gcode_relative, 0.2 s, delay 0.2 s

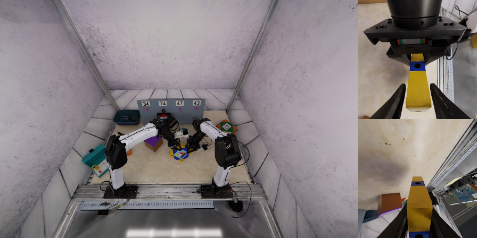R 233 -128 134, -35 52 -78, -93 -12 34, 30. L 241 -71 175, -22 -59 -78, -94 -10 34, 46. Camera -142 -67 893, 66 0 -75, 0 -100 0

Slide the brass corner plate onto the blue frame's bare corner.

T1 G91 G1 X0.3 Y0.5 Z0.1 A0.0 B0.0 C0.0 S0.0
T2 G91 G1 X0.1 Y1.2 Z2.0 A0.0 B0.0 C0.0 S45.9
